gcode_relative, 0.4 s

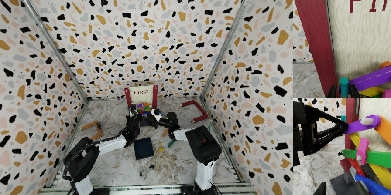R 417 -26 168, 41 91 -6, 91 -41 1, 40. L 452 64 223, 99 9 -7, 8 -100 -3, 19. Camera -43 -27 865, 68 0 -73, -2 -100 -2

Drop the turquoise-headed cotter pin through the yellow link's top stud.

T1 G91 G1 X0.0 Y0.0 Z0.0 A0.0 B0.0 C0.0 S39.6
T2 G91 G1 X0.3 Y-0.6 Z-1.0 A0.2 B0.3 C0.0 S17.1
